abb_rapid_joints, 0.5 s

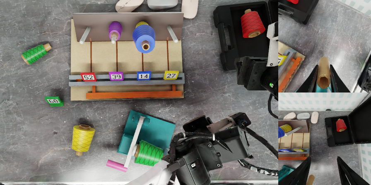R joints -1 90 86 -52 0 0, 403 -303 229, 57 1 -82, 1 -100 0, 64. L joints -68 133 123 -48 -4 -5, 238 -224 123, 29 -45 -84, -86 -52 -1, 26. Camera 278 -4 719, 10 -3 -99, 0 -100 3
T_ROB_R: MoveAbsJ [-0.7,89.8,86.3,-52.0,-0.4,-0.1], vmax, fine, tool0;
T_ROB_R: g_MoveTo 63.6;
T_ROB_L: MoveAbsJ [-67.7,133.3,122.9,-47.5,-4.2,-5.4], vmax, fine, tool0;
T_ROB_L: g_MoveTo 26.1;

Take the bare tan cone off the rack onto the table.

T_ROB_R: g_MoveTo 63.9;
T_ROB_L: MoveAbsJ [-70.5,139.0,123.1,-44.3,-3.9,-7.2], vmax, fine, tool0;
T_ROB_L: g_MoveTo 0.0;
